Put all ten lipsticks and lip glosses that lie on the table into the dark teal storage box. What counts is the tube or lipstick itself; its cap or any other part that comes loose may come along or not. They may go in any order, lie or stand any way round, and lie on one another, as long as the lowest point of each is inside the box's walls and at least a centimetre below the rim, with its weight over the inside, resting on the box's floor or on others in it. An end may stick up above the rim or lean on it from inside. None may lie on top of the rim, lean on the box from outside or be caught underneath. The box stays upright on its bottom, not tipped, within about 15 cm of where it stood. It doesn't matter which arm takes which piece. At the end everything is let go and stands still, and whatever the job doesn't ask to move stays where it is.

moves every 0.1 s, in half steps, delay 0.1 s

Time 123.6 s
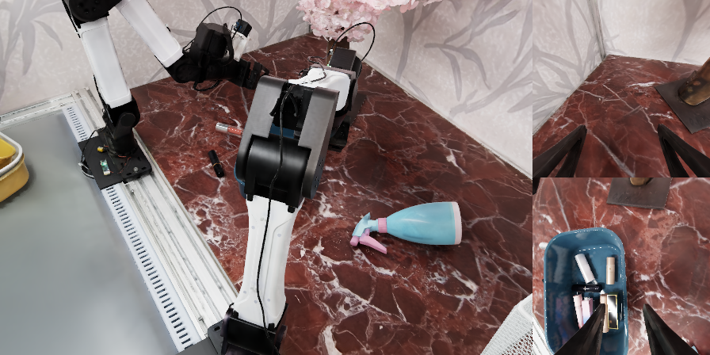C545 R527660434494588546598515484051 L493661515558541570577501436093

R493550515498494502500
R493548515
R496536513
R494530511
R492532509
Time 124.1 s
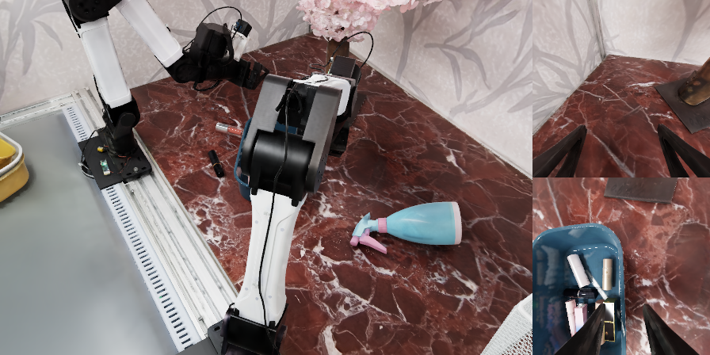C545 R528665436493589546598515485051 L493661515558541570577501436093

R490536509
R488538508
R487538506496498501495
R487534506498498502495
R487528504498498502492
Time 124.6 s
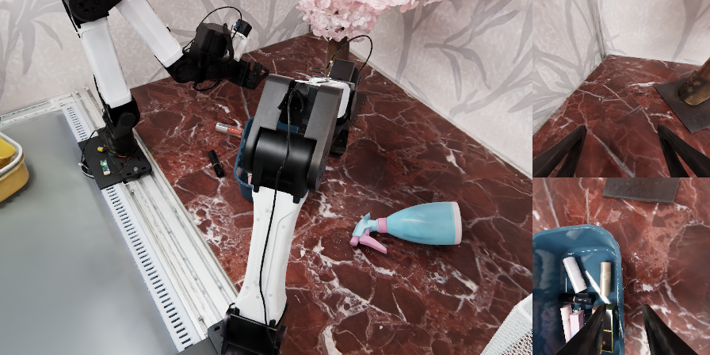C545 R528668438493588546598515486046 L493661515558541570577501436093

R489524502498498502492
R490524498498498502492
R490524498496498501492
R488524498496498501492
R488524498496498501492
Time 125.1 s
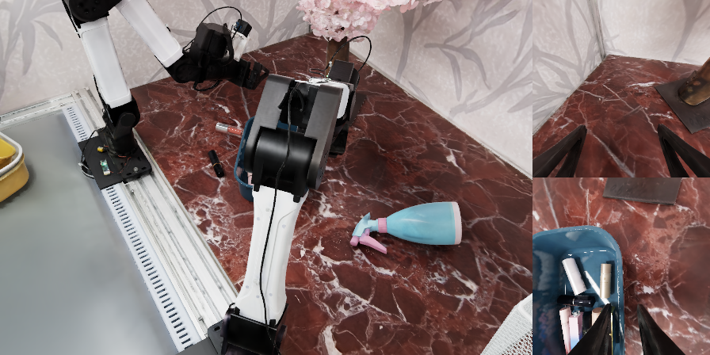C545 R528669439493588546598515486033 L493661515558541570577501436093

R490520496496498501492
R492514497498500502492
R497508495498500500492
R498504498500500500492
R500500500500500500492
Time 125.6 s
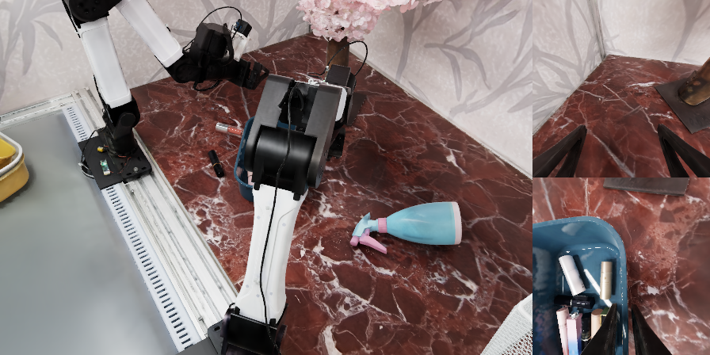C545 R526671438492589545598515486018 L493661515558541570577501436093

R500498500500500500492
R502498500500500500493
R502498500500500500495
R502498500500500500495
R500498500500500500495
